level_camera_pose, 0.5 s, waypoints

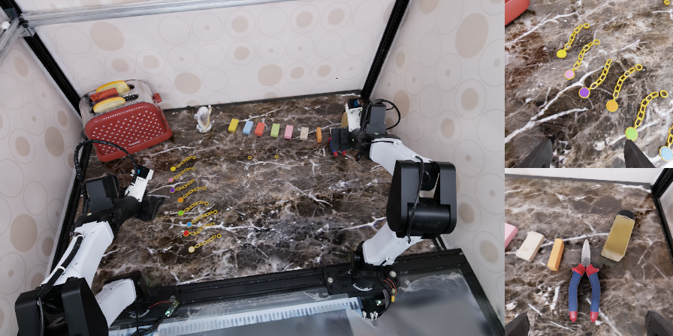R 295 733 637, -5 67 74, 99 -6 11, 92. L -319 763 426, 28 68 68, 92 0 -38, 59. Camera 859, -2 82 57, 100 2 0
R574683409495567574599494511092 L420691357528568568592500462059

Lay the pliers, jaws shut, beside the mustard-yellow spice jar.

done
